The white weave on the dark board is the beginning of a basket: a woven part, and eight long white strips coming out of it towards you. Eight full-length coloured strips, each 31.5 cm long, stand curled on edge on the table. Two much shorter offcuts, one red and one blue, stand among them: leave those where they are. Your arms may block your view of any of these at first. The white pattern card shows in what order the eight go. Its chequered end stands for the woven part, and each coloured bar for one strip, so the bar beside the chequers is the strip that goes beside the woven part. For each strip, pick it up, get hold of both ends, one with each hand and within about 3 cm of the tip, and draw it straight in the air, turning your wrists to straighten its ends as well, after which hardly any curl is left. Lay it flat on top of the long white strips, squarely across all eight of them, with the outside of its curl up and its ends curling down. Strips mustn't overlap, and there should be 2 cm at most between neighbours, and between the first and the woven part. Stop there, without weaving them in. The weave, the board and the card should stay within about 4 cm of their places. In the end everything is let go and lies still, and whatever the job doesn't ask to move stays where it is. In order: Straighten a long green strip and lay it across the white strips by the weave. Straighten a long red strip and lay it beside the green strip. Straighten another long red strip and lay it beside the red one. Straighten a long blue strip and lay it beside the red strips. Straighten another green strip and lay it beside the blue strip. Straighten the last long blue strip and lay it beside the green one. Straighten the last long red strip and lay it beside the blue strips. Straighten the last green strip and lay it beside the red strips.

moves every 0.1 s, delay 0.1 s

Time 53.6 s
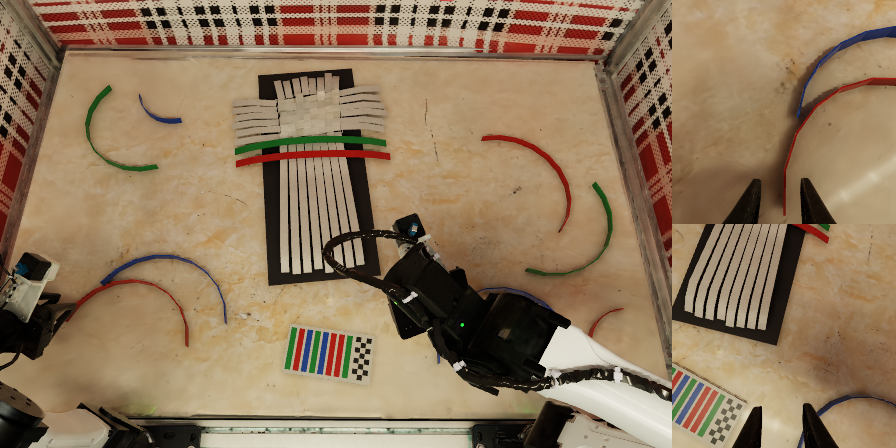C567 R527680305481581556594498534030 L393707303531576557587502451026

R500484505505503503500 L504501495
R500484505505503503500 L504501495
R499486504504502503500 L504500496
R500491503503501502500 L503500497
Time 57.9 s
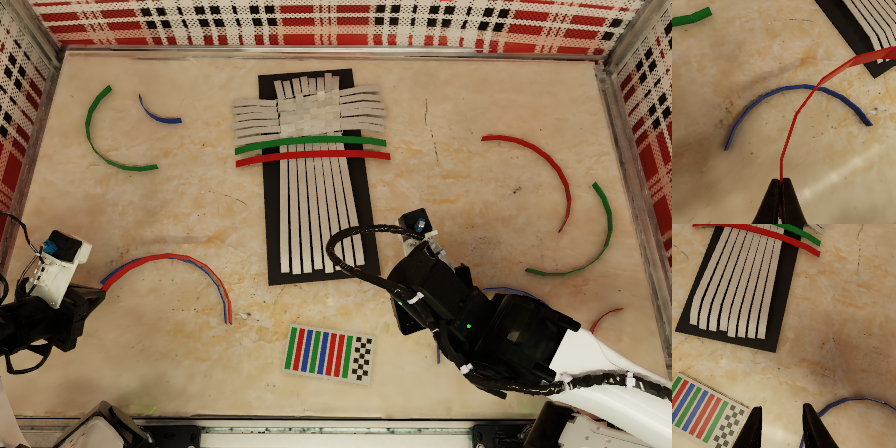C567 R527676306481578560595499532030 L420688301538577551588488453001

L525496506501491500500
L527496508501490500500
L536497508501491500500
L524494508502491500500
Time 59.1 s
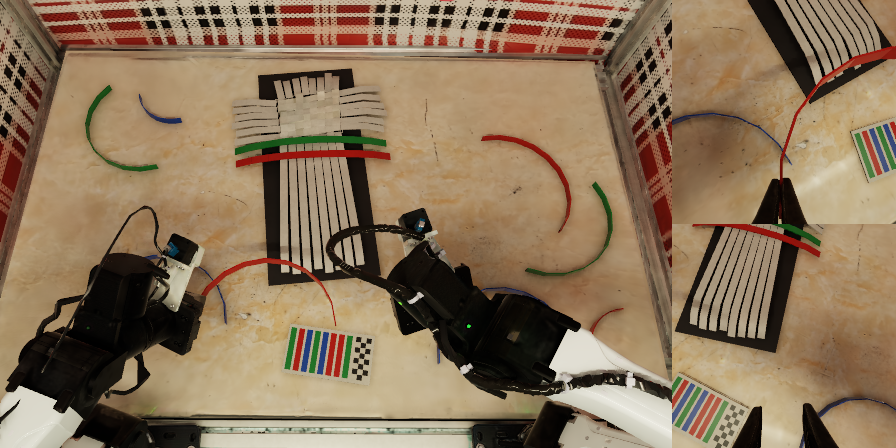C567 R527676306481578560595499532030 L456691299533581548589489456001

L524485521508486497500
L527482522509486497500
L535478520511490496500
L532475522511490495500
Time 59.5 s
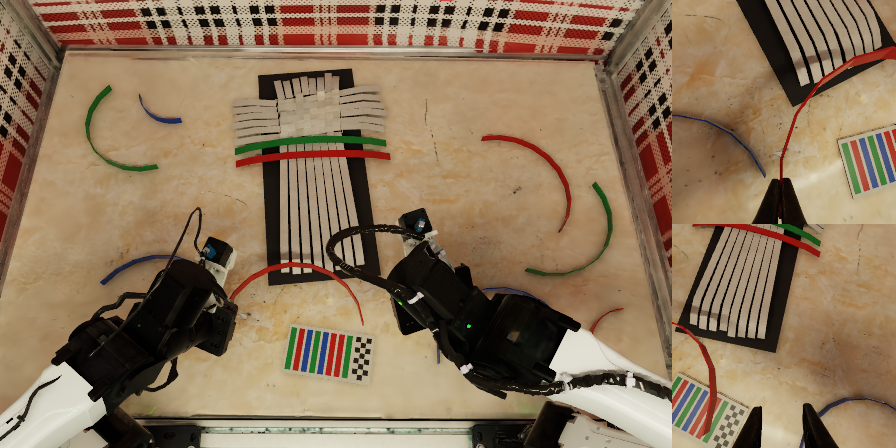C567 R527676306481578560595499532030 L465695299528584547592492461001

L520474522511490494500
L518475521510491494500
L517477518510492494500
L519478516509494495500
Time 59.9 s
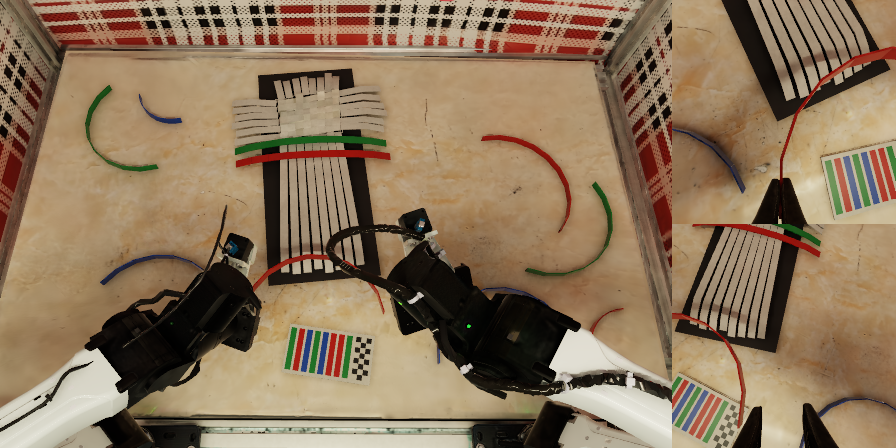C567 R527676306481578560595499532030 L469694301526582550594492466001

L517479515509495495500
L515478516508495495500
L515478515508495495500
L515478515508496495500
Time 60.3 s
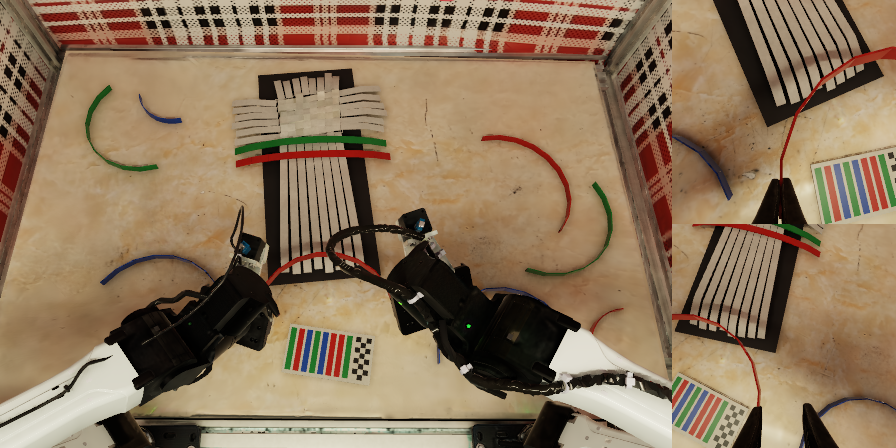C567 R527676306481578560595499532030 L474694302524582552594493468001

L515479514508496495500
L513480513508496495500
L510480513507497495500
L508480513507497495500
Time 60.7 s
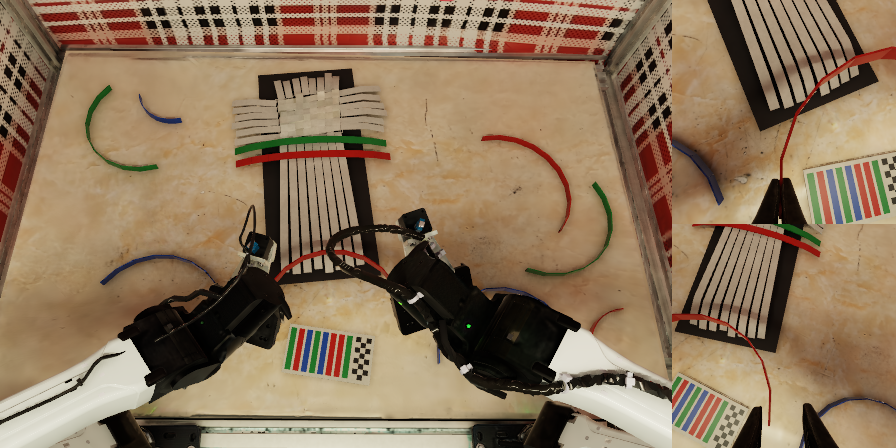C567 R527676306481578560595499532030 L476694302524582552595493469001

L507479513507497495500
L506480512507498495500
L506480512507498495500
L506480512507498495500
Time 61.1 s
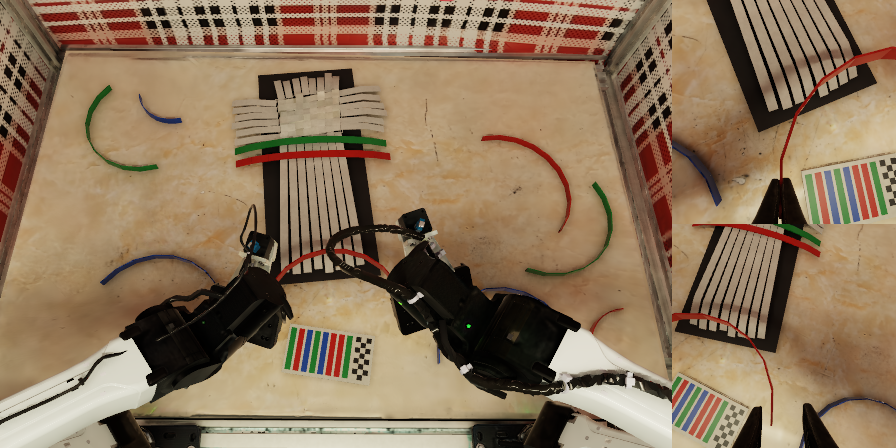C567 R527676306481578560595499532030 L476693302524581553595492469001

L506482510507498496500
L503487507505499497500
L501493504503499498500
L500497501
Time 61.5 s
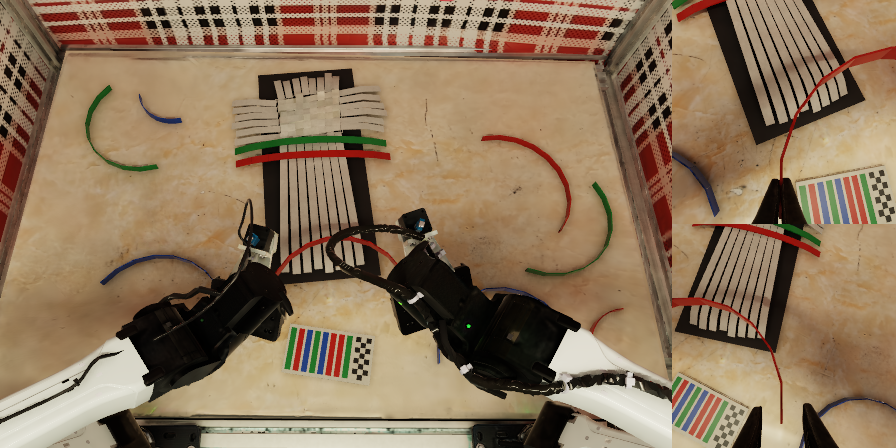C567 R527676306481578560595499532030 L478689305526577558595490470001

hold
hold
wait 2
R500507501500500498500
R500515501499500496500
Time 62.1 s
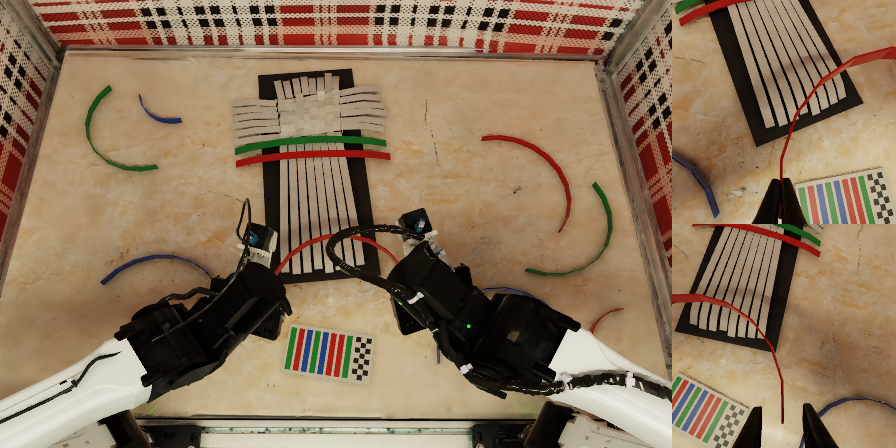C567 R527677306481578560595499532030 L478688305526577558595490470001

R500520502499499495500
R500518503500499495500
R500512503501499496500
R499507504
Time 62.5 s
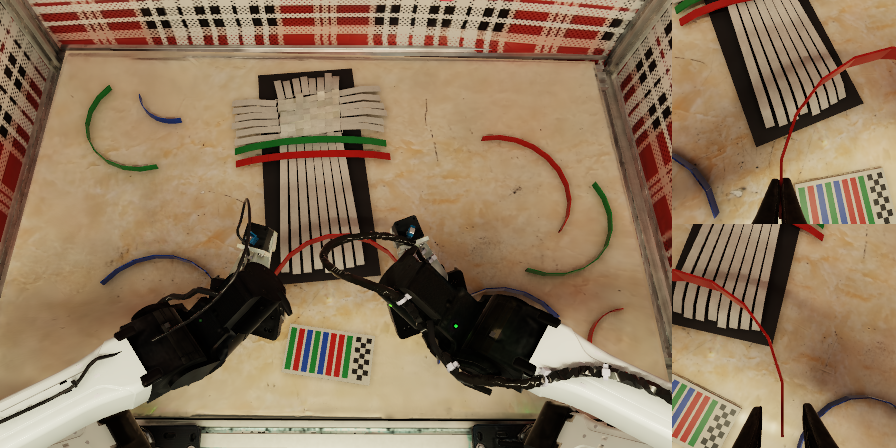C567 R528684306485581557594494533030 L478688305526577558595490470001

R499502504502500499483
R500500503502501499483
R500498503502501499490
R501498503
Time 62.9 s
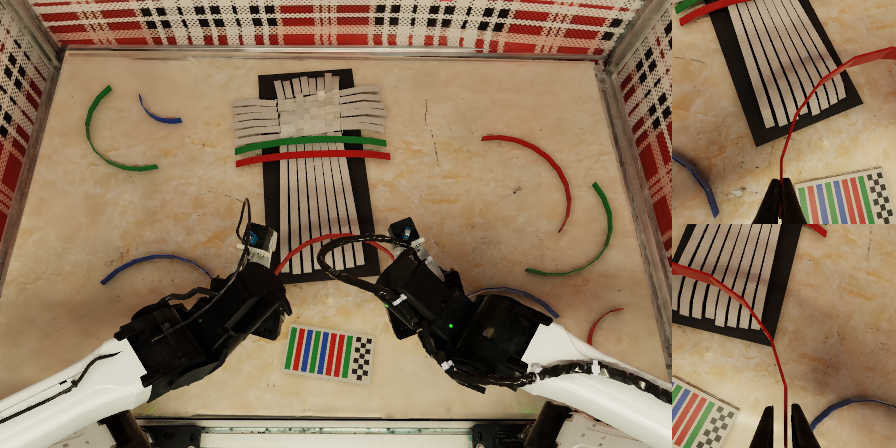C567 R527685306485581557594494534014 L478688305526577558595490470001

R501497503
R501497503
R501497503502501500487
R501497502502501500487
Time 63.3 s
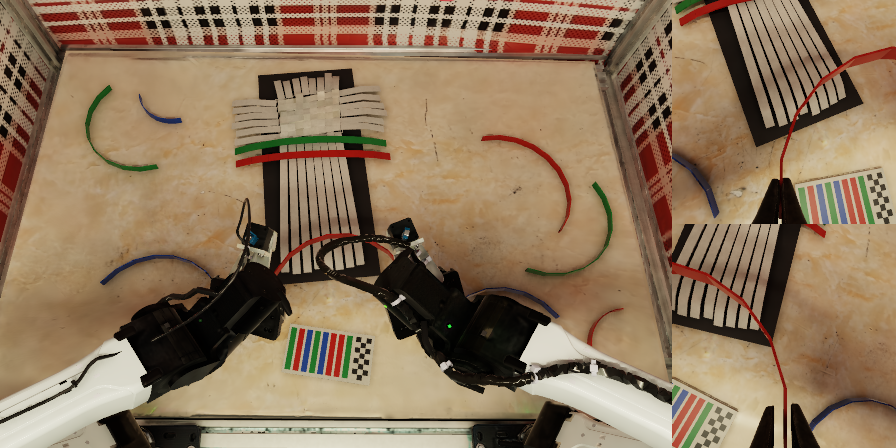C567 R527685306486581557594493534009 L478688305526577558595490470001

R500498502
hold
hold
hold
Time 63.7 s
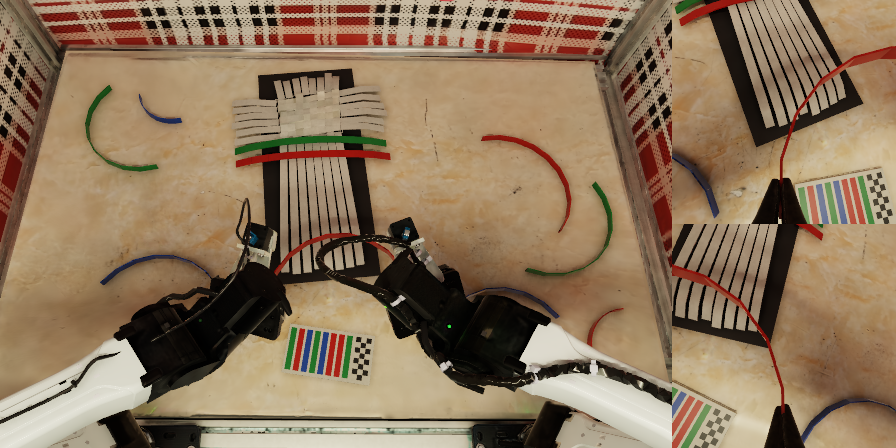C567 R528685307486580558594492533001 L478688305526577558595490470001

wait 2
R506501501500492501500 L493503500501509502500
R512503502499483501500 L487506500502517503500
R515505500498475501500 L484509499503524503500
R516507498497471499500 L484512498503529504500
R513511494497469498500 L487515497503531506500
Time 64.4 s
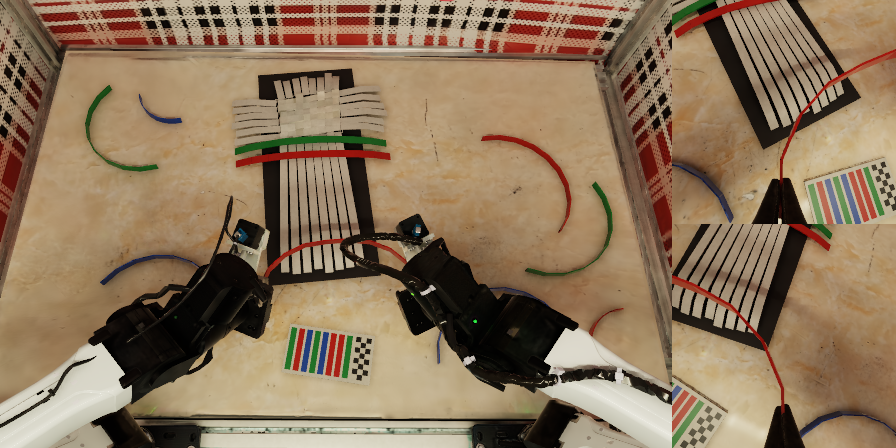C567 R531684309476579557589494545001 L474687306534575556590490458001

R512514493497468497500 L489516495503532507500
R512515491496468497500 L491517494503533507500
R510514491496467497500 L492516494504533507500
R508514490497467497500 L493515494504532506500
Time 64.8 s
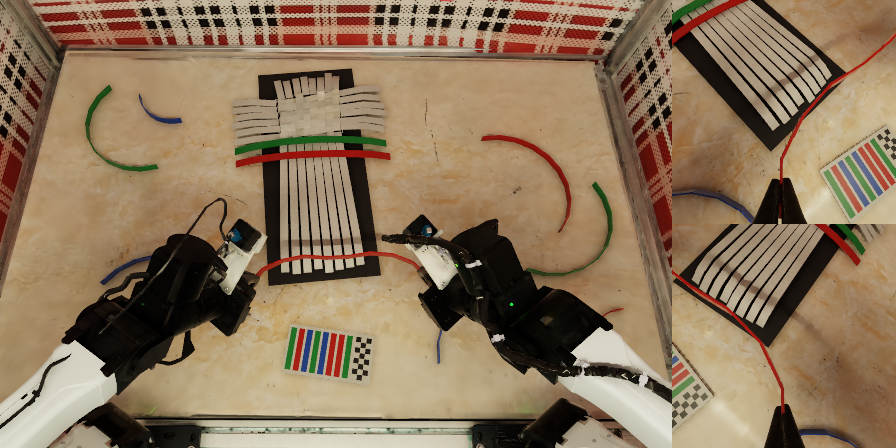C567 R534685310459578547571495571001 L471688308550573546573494431001

R508516488496467497500 L494517493503532507500
R506517486496468497500 L494517493502532506500
R505515486496468498500 L495514493502532506500
R508513488496468497500 L492513494501531507500
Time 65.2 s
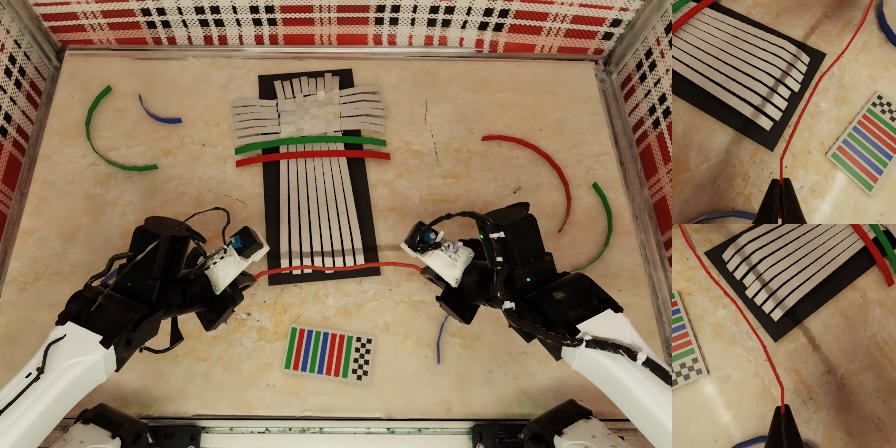C567 R535689310448579533547495588001 L469691308559574533550499413001

R512513490496469495500 L489513494501531508500
R515515488495469493500 L487515493500531510500
R517518485494470492500 L484518491499531511500
R520519483494470491500 L482520489498531513500
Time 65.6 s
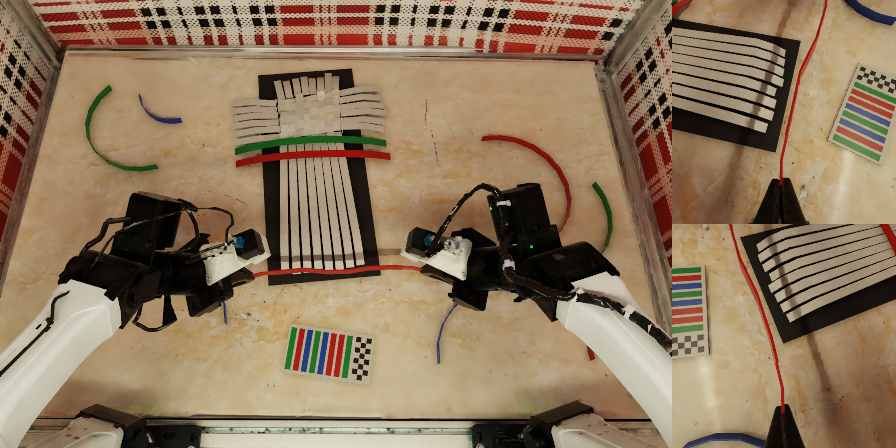C567 R536691312441579517520493598001 L469692309564575517522503403001

R522520481493471489500 L480521487497530514500
R529523480493482486500 L473524485496519516500
R536526480492493484500 L466528484495507519500
R544530480492506481500 L458532483494494522500
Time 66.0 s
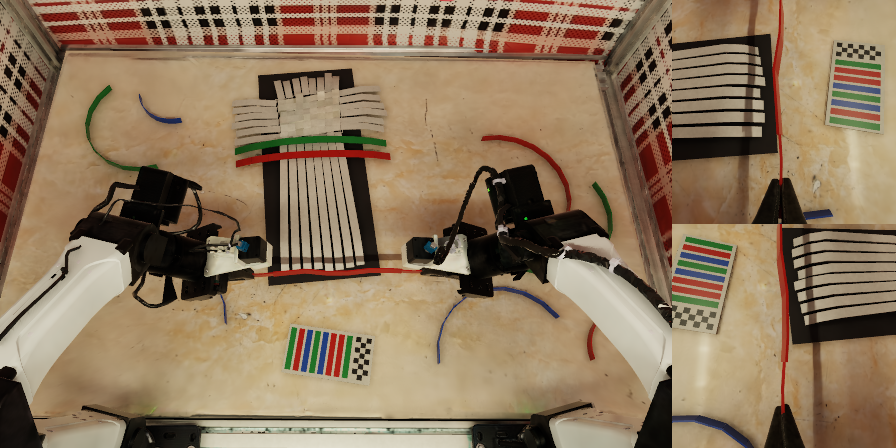C567 R536693312439579505496490599001 L469693309564577504498507400001

R552536481491517478500 L450536485493484526500
R552535482491518477500 L450536486493483526500
R552531486491517476500 L450533489493484527500
R546529503494515478500 L450531505497485525500
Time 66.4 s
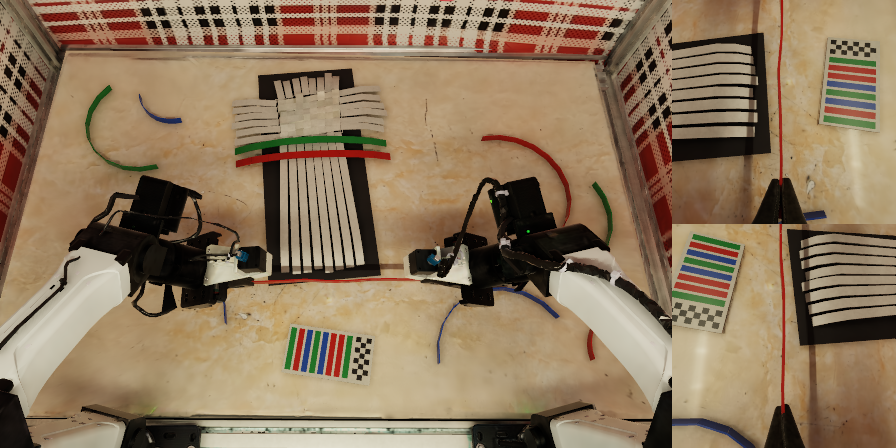C567 R536694310437577508499489599001 L469694308563577507501508400001

R540529517497513480500 L452531516500486523500
R535528529501512482500 L453531527504487521500
R530526536503511484500 L456529533506487518500
R527522540505510486500 L460526538508488516500
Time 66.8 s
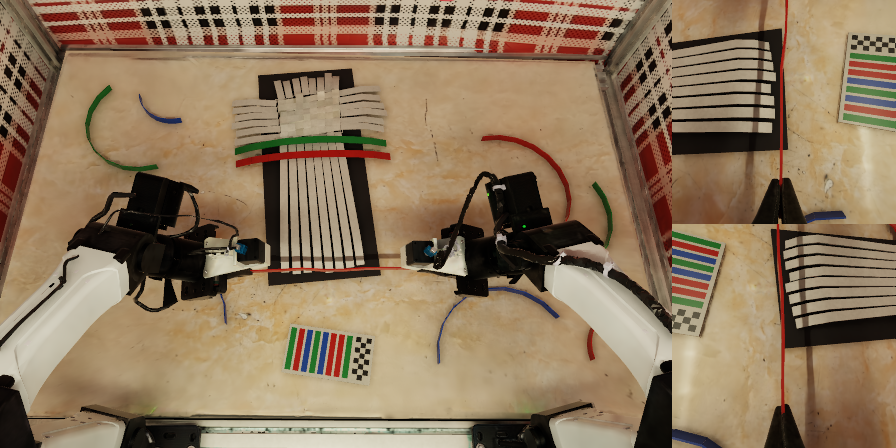C567 R534696317436576513499483599001 L467695314563577514505515401001

R522518543507509489500 L464521540510490514500
R518515544508507491500 L468518543511491512500
R514512545509506493500 L473516543512492510500
R508509545511504495500 L478513543513494507500
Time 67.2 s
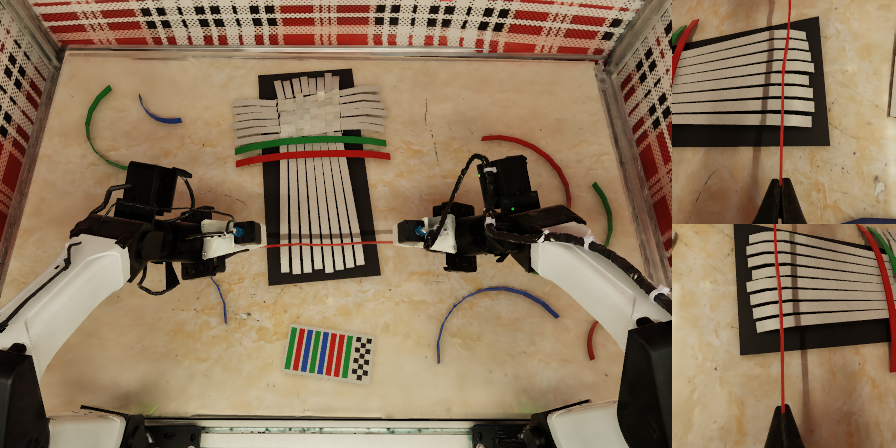C567 R532698329436574520500473596001 L465696325562575525508526404001

R503506545512502498500 L483511544514496505500
R499504542512501500500 L488508542514497504500
R496504544512500501500 L490508544515497503500
R493504545513498502500 L492509545516498502500
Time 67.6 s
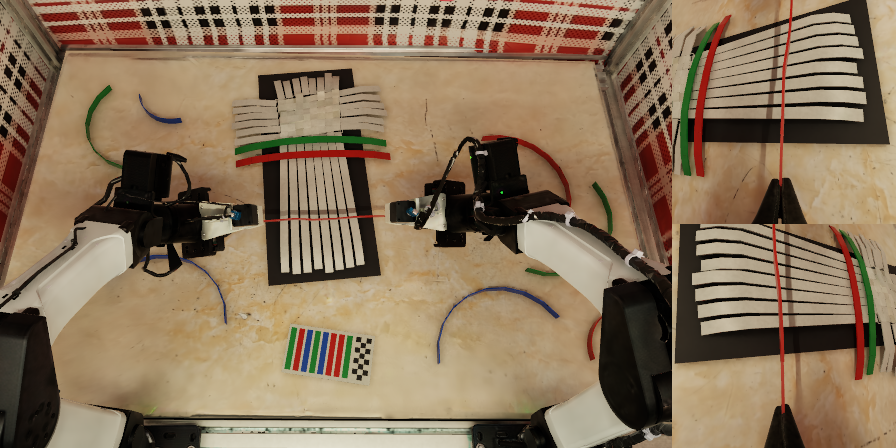C567 R530699340435571528500462593001 L463698336561572534510536407001

R491503544513497502500 L494509544516499501500
R491506543514497502500 L493512544517499501500
R492507540514498503500 L494512541517499502500
R493507537513498503500 L494512538516499502500
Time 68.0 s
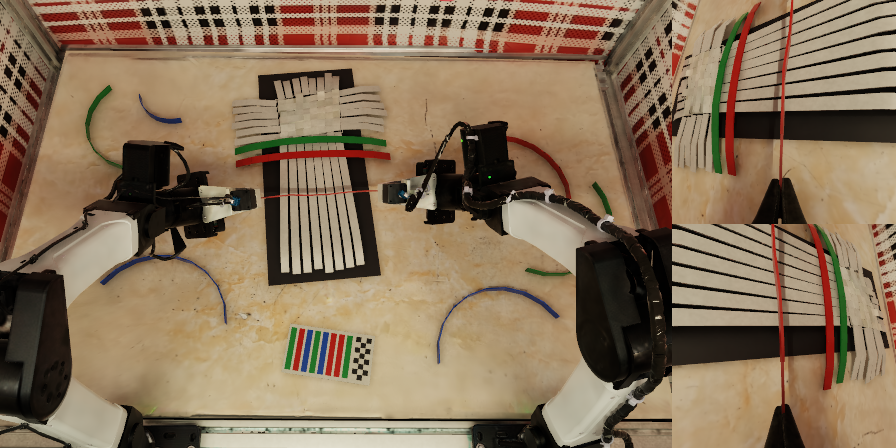C567 R527703355435566538499449586001 L461702349559566546513549414001

R494506532511498503500 L495510533514499502500
R496500523508498502500 L496505525511499501500
R497499519507498502500 L497504521510499501500
R497501516505498502500 L497505518509500501500
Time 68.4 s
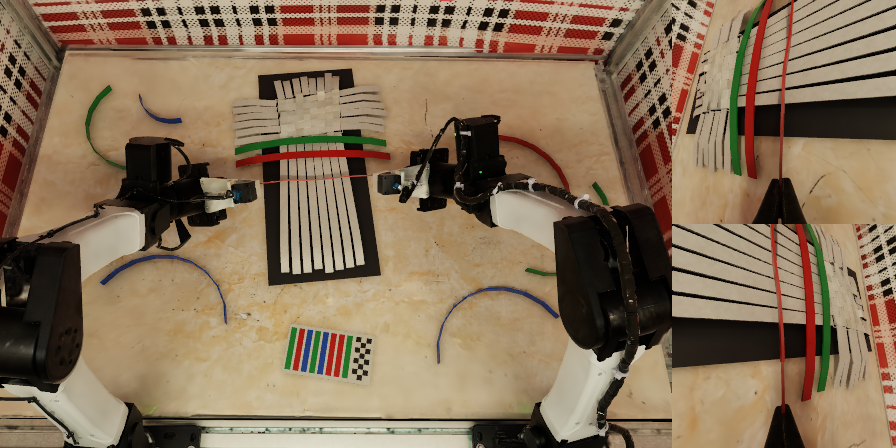C567 R526705363434561544499441581001 L459704356558561553513558419001

R497504514504498502500 L497508516507500501500
R497506512503498502500 L498509514506500501500
R498505510503498502500 L498508512505500501500
R498504510503498502500 L498507512505500501500
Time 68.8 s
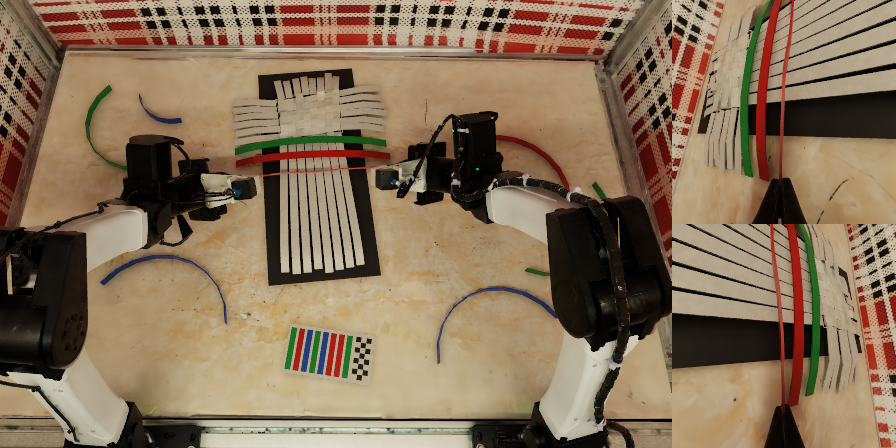C567 R526706367434559547499437578001 L459706360558559557514562422001

R498503510502498502500 L498507512505500501500
R498504509502498502500 L498508511505500501500
R498503506 L499507508504500501500
R499503503 L499506505
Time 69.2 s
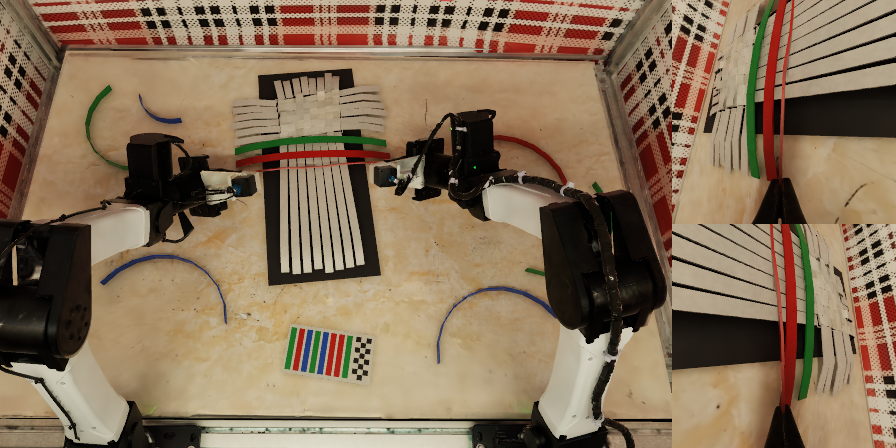C567 R525707370434557548500435576001 L458706363557557559514564425001

R499502501 L500505504
L500506503
R499502500 L500506502
R500503500 L499507502
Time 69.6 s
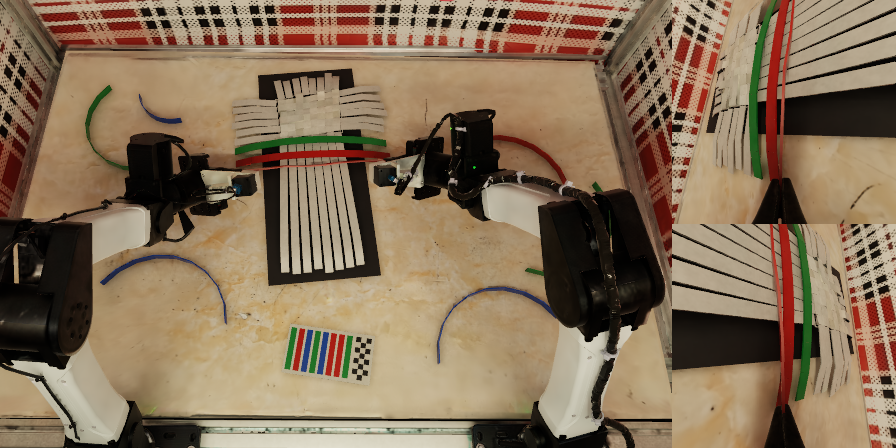C567 R525707371434556549500434575001 L458706363557556560514565425001

R499503498498498501500 L499506501
R498501497498498501500 L500505500
R498500497499498501500 L500503499
R498499497 L499502499
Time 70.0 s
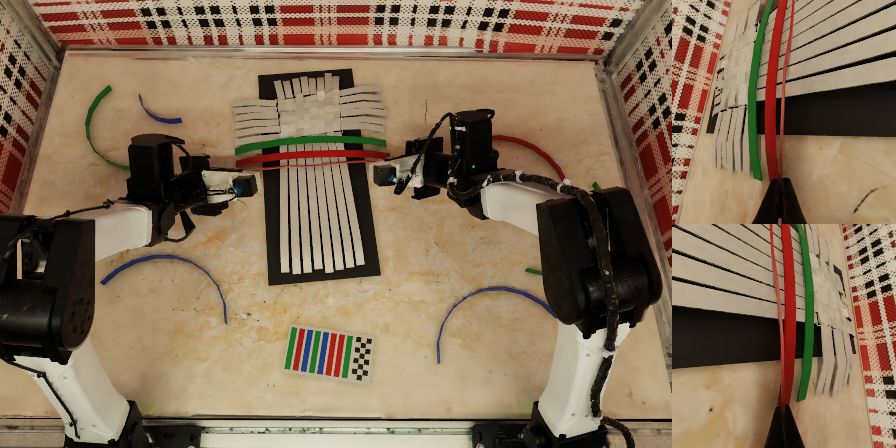C567 R525708371434557549499434576001 L458707364557556560513566426001

R498499496 L500502499
R498500497 L500503499
R498499497 L499503499
R498499497 L499502499
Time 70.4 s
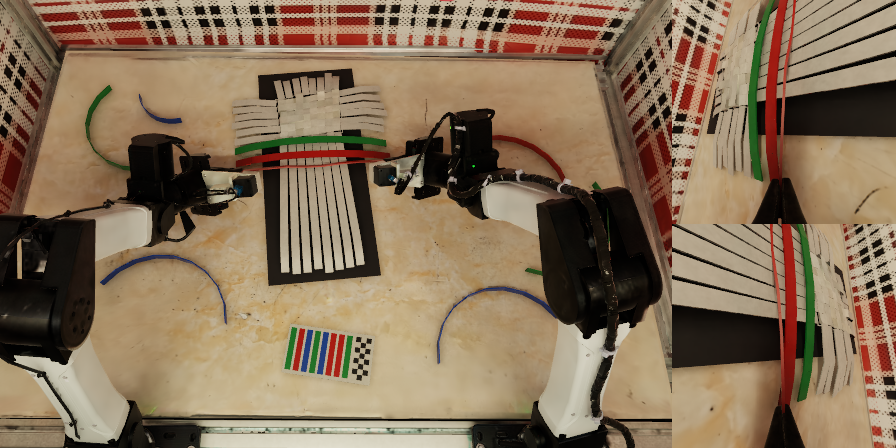C567 R525708371434557548499435576001 L458707364557556560513566426001

R498499498 L499502499
R498498498
R498498498
R498498498 L499502499
R498499498
R498499498
R498499498
R499499499
hold
R499499499
R498499499
R499499499
R498502502 L499505502
R497505505 L498508505
R497507505 L498509505
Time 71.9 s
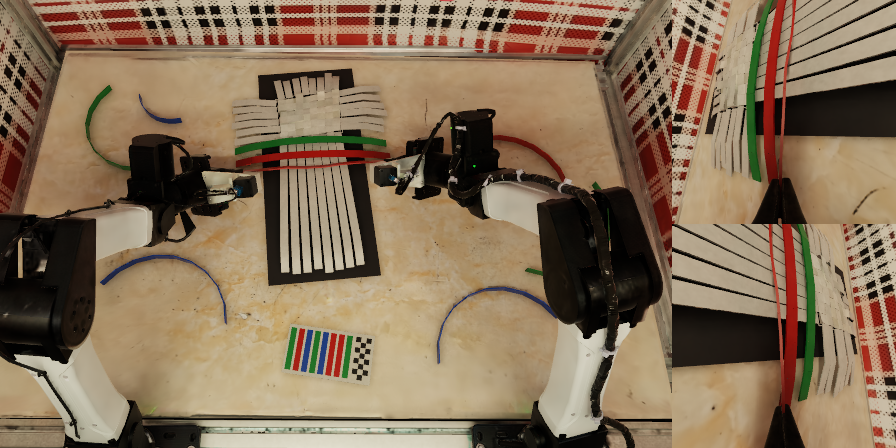C567 R525709371433558547499436576001 L459709363558556559513565425001

R498504506 L497505506
R498500506 L497500506
R498500505 L497500505
R498500505 L497501504
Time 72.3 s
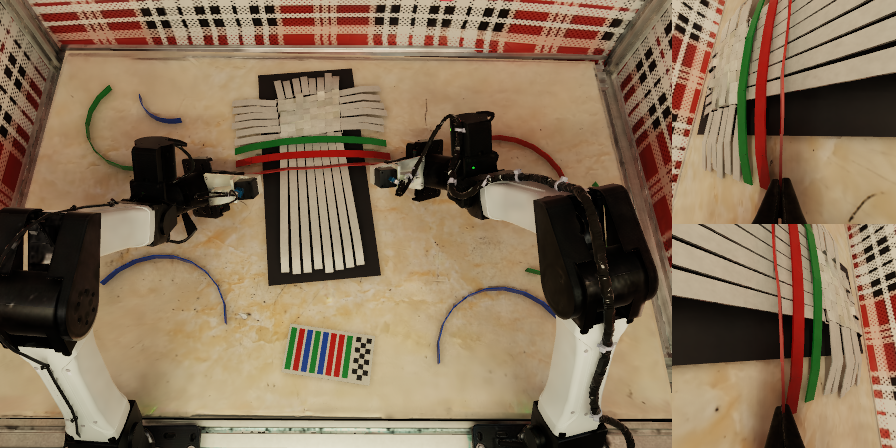C567 R526710371433557547499436576001 L459710364558556559513565425001

R498500505 L497501504
R498500504500500501526 L497501504501499500526
R499500503500500500526 L497501503500499500526
R502502504500502499518 L500499501501500499518
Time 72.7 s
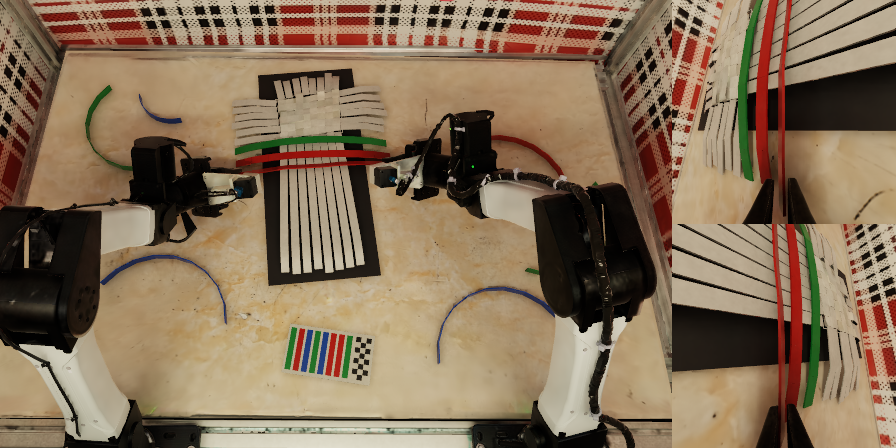C567 R524709371430555545499435576017 L457712365556557560514565425017

R506505506500504496500 L505493500
R507507506500505496500 L505493500
R507506506500505496500 L505494500
R512497499500504496500 L501488495
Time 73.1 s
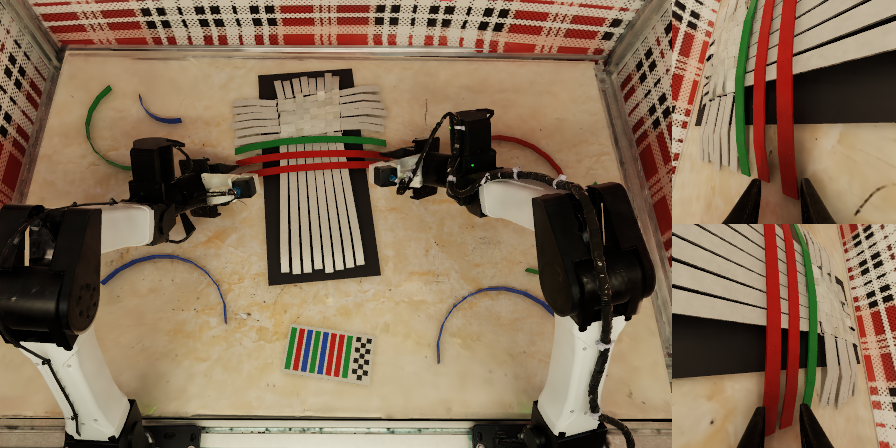C567 R524709371430555545499435576026 L457712365556557560514565425027

R516487493500503497500 L498482491
R519476482496507500500 L492473483499500498500
R521465473494512502500 L486466476497498497500
R519461468491517505500 L479469469493495495500
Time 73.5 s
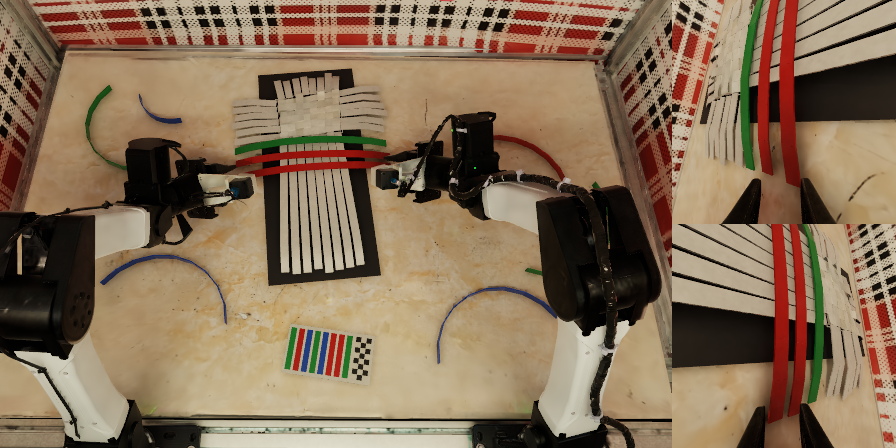C567 R527707367432557546501438579026 L454707363555557562516565426027

R515464467489521506500 L475478463488492493500
R511478475490517505500 L483492469488494493500
R508486472489518505500 L482500467486493492500
R504488466487518505500 L480502465485493491500
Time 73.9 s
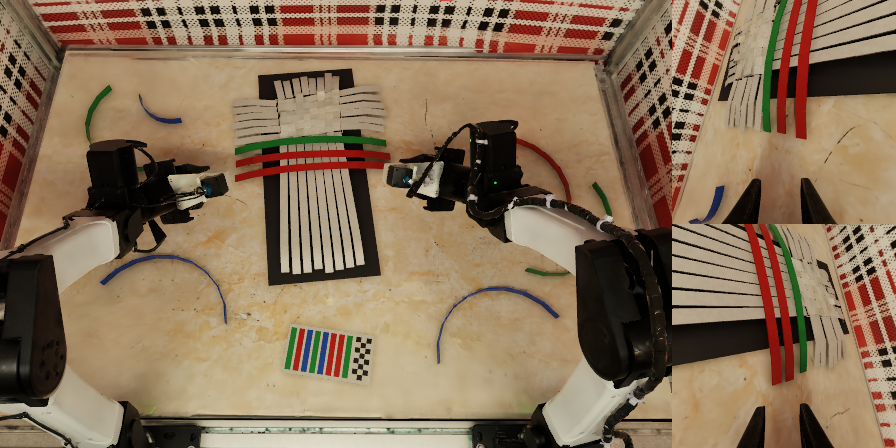C567 R531697360438558553518444581026 L446700356551559562525560424027

R502490469489515504500 L483501469488494492500
R502483470490517505500 L481497469488494492500
R504483469490520506500 L481498467488493491500
R505491471490516504500 L486499470489495492500
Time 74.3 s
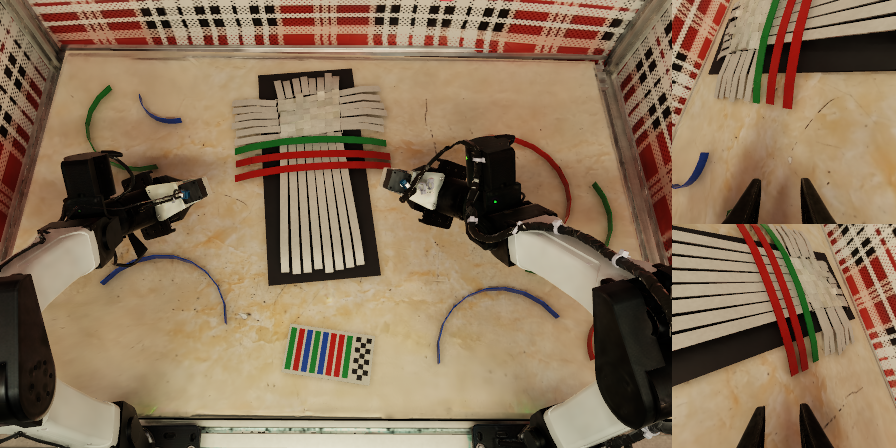C567 R530694350443561556532454583026 L437700349548563561535549420027

R505489469489518505500 L483500468488494492500
R506489468488520505500 L483500466487493491500
R506493470490517504500 L487500469489495492500
R506490467489518505505 L484500467488494491500
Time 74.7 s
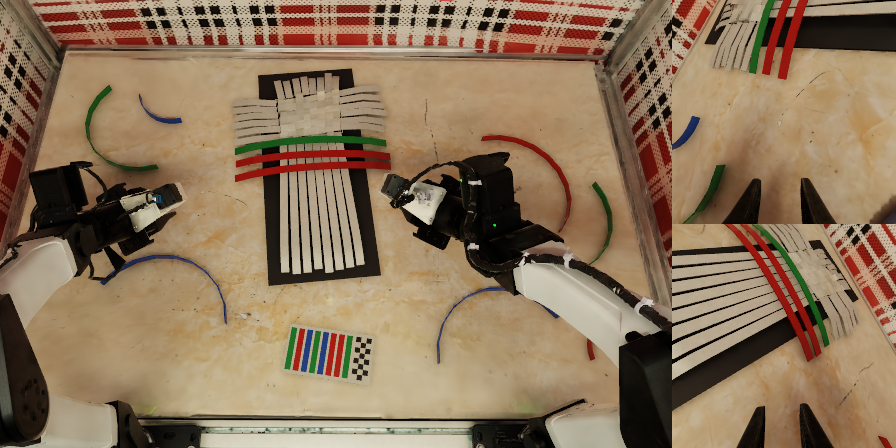C567 R528690341448563558546463581026 L428700342544567559546540421027

R508491466488520505505 L484500464487494490500
R508495469489517504500 L488500469489495491500
R508493467489518504500 L486498468490495492500
R509495465487521504500 L486498467489495491500
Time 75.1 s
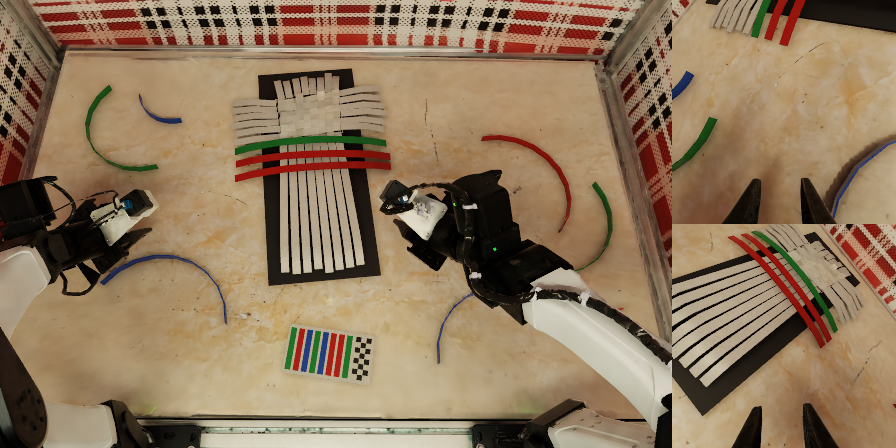C567 R528685333453565559558473576031 L421701334543571556555528422027

R509498469489517503500 L489497472491496492500
R510496467489519504500 L486499471491495492500
R513496466488521503500 L486499472492495492500
R510497470489518503500 L489498477494496492500
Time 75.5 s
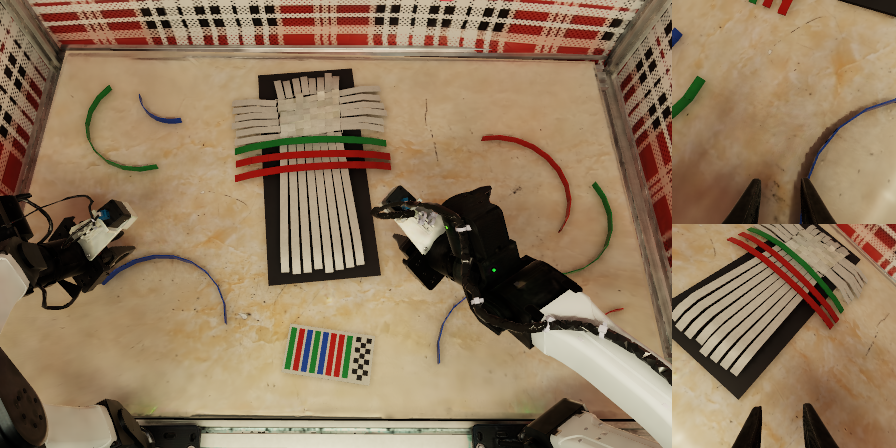C567 R527683323459570559570483569031 L413703326542575552564516425027

R511494472490518503500 L490502480494496493500
R512492477491518503500 L495505483494498492500
R509488477493517503500 L495508483493498492500
R508486482496515503500 L496507486494498493500
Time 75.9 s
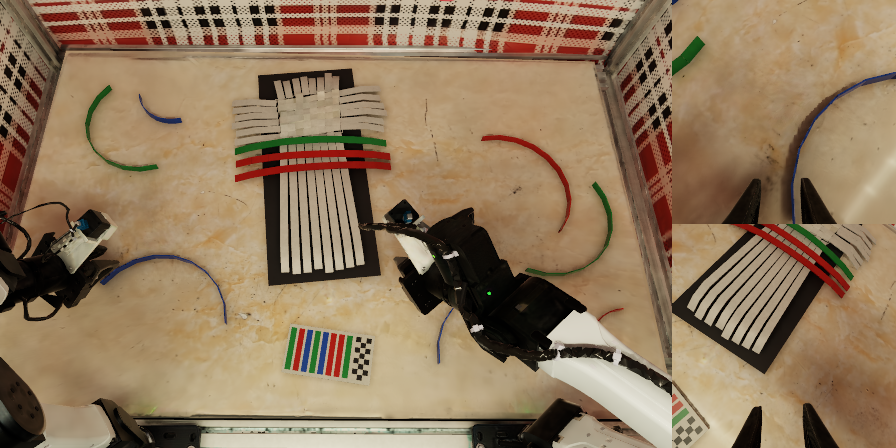C567 R527682314465575555579492561031 L407706320541577549570509429027

R509488485497513503500 L500504489496499494500
R510490488497512502500 L502503492497499495500
R509490490498511502500 L502503493498499495500
R507488491499509502500 L502503493498499495500
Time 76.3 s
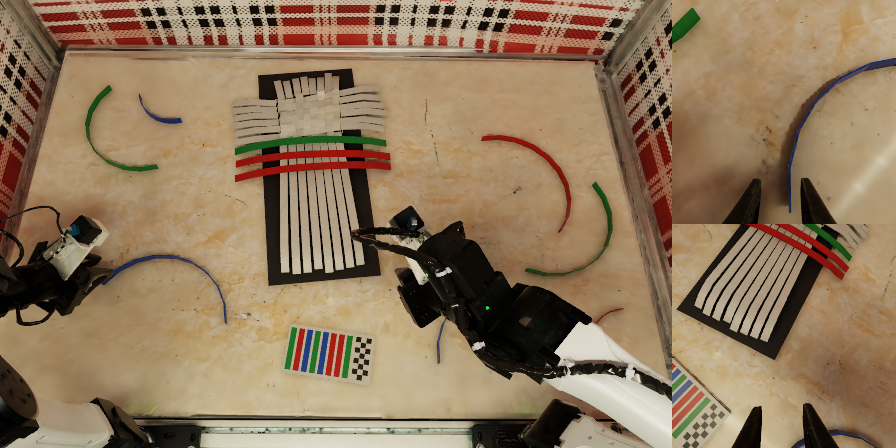C567 R528681310469578554584496554031 L405707318541578548572505430027

R507488492500508502500 L502504493498499495500
R507488492500508502500 L503504493497500495500
R506488492500508502500 L504504493497500495500
R506489495501506502500 L504502494498500496500
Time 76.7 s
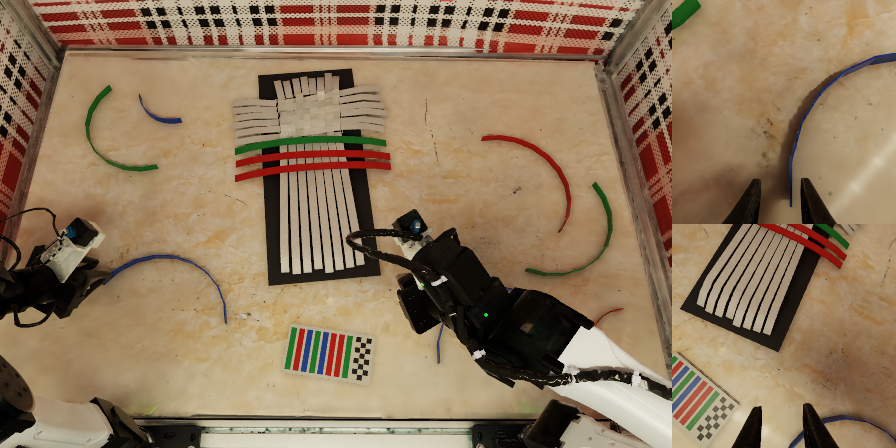C567 R528680307471579554587499549031 L404709317542578547573502432027

R506490498502505502500 L504500495499500497500
R507491500502504501500 L505499495499501497500
R506491500503503501500 L505499495499501497500
R505491501503503501500 L505499495499501497500
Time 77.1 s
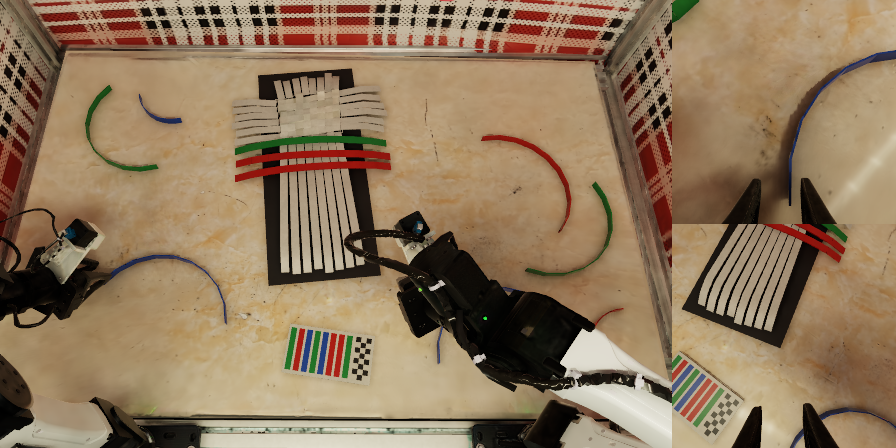C567 R528680306472580553588500547031 L404709317541578547573502432027

R505491501503502501500 L505499495499501497500
R504492501503502501500 L505499496499501497500
R502495501 L505499497
R501498501 L504499499
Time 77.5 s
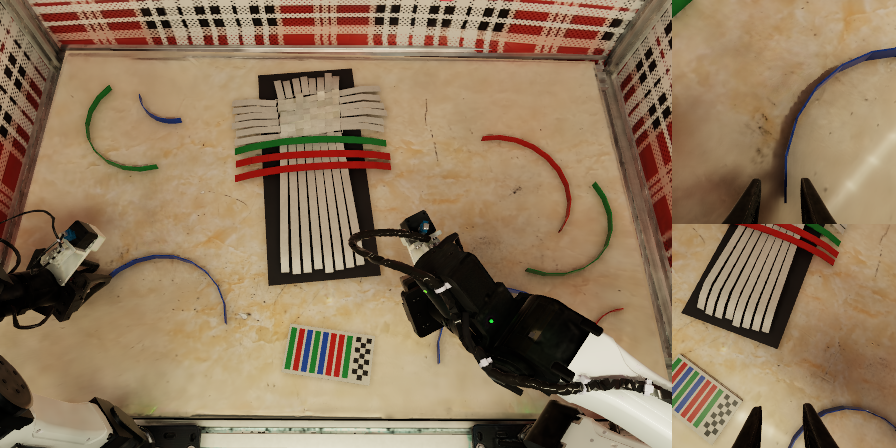C567 R529678306472578556589500545031 L405709316543578546573500431027

L503499500
L502499501
hold
hold
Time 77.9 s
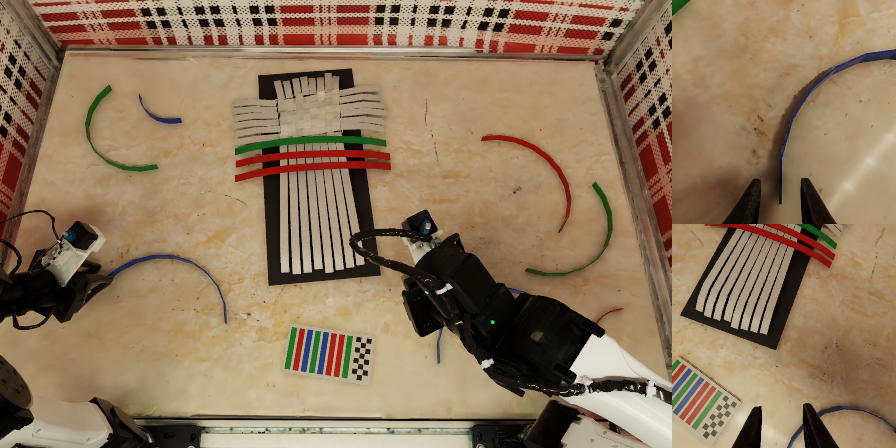C567 R529677306472578556589500545031 L405709316544577546573500431027

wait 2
L500506500
L500512501
L500516501
L500517500
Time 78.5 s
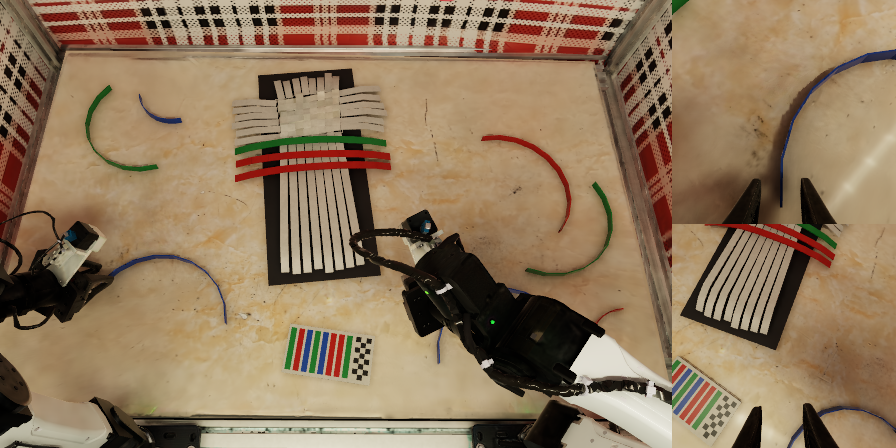C567 R529677306472578556589500545031 L405711316544577545573499431027

L500513501
L499510502
L499507501502500501487
L500505501501500500487
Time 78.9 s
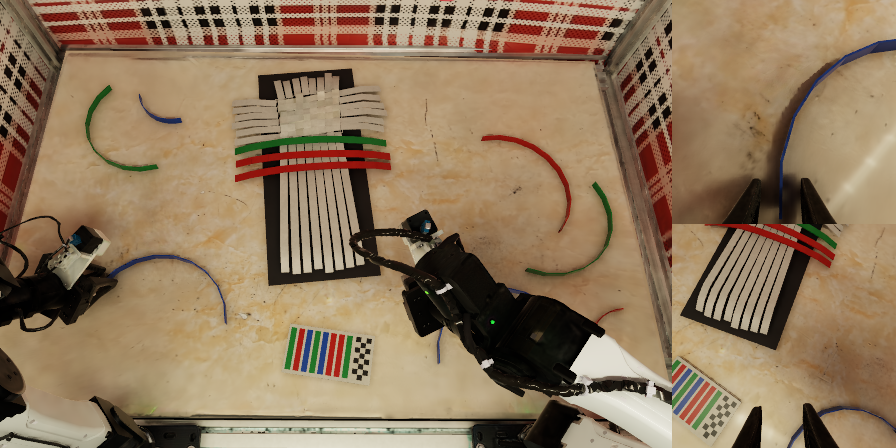C567 R529677306472578556589500545031 L405714316544577546573499431021

L501504500501500500492
L500503500
L500502500
L501502499
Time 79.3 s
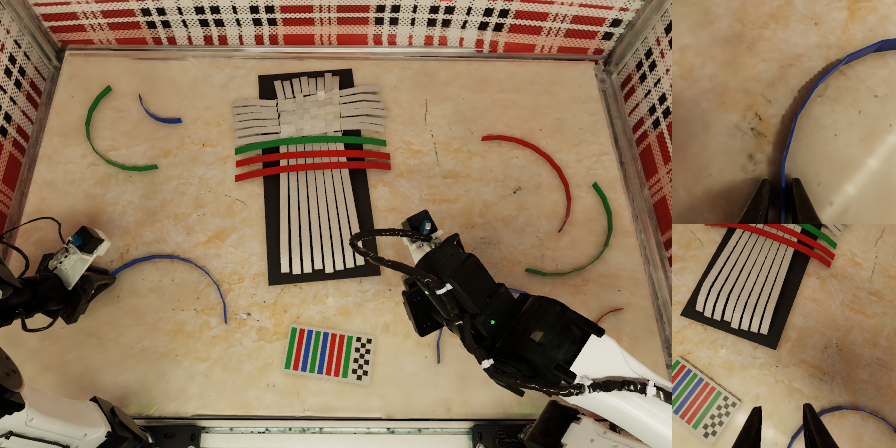C567 R529677306472578556589500545031 L405715317544577546572500431014

L501502499500500500487
L500502499500500500487
hold
hold
